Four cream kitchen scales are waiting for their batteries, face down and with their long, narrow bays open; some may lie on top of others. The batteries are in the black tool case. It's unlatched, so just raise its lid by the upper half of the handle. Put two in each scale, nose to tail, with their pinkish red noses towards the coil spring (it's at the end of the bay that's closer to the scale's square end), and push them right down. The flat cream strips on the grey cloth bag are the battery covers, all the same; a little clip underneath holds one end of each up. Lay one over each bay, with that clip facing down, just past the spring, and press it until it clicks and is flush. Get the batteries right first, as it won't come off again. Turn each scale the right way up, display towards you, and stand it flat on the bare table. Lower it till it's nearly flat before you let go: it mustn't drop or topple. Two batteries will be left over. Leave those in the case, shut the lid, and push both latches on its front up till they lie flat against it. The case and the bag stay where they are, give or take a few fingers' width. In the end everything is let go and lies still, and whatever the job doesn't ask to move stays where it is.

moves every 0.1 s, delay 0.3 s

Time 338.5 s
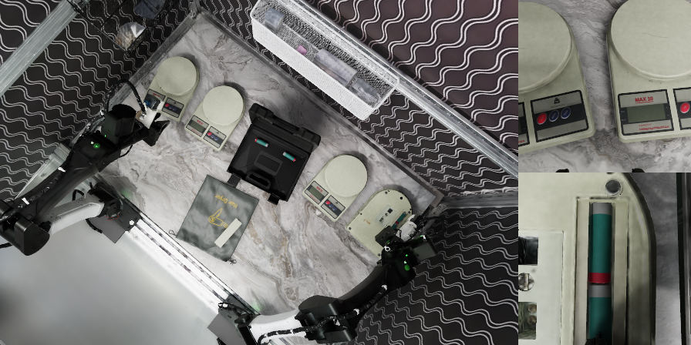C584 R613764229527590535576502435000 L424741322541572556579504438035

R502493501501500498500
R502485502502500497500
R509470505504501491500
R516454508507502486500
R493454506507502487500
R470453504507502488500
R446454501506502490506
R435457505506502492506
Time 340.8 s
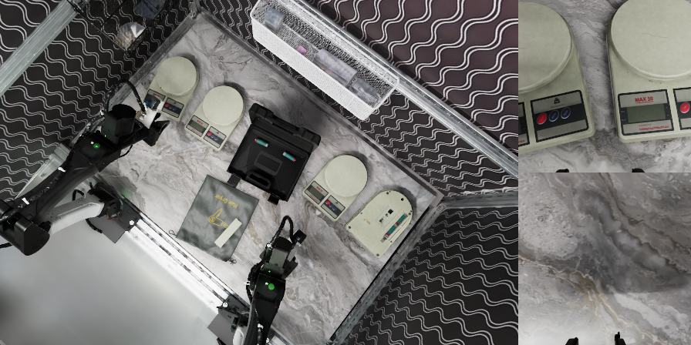C584 R520755215528592527576495435020 L424741322541572556579504438035

R432478502513512500500
R427476510515510502505
R422475516517507504500
R428480521517506506506
R437486524516504508500
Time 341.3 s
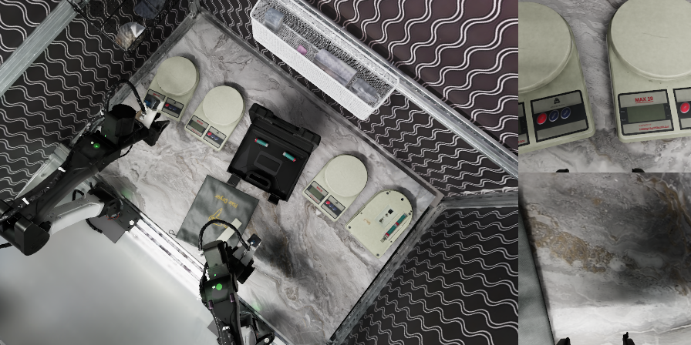C584 R489754211531591526578491438029 L424741322541572556579504438035

R468494520513506506506
R490499516510506504500
R498495515510505503500
R497492513510504503500
R496490513510503503500
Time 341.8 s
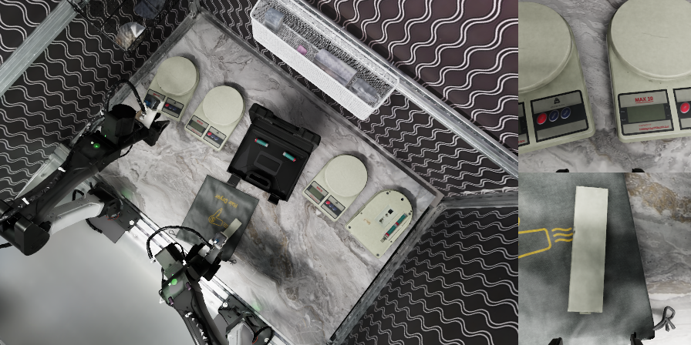C584 R467755214531590531578495438037 L424741322541572556579504438035

R495489513510503504500
R495489512510502504500
R495489512509502504500
R496489510508502503500
R496490507506501503500
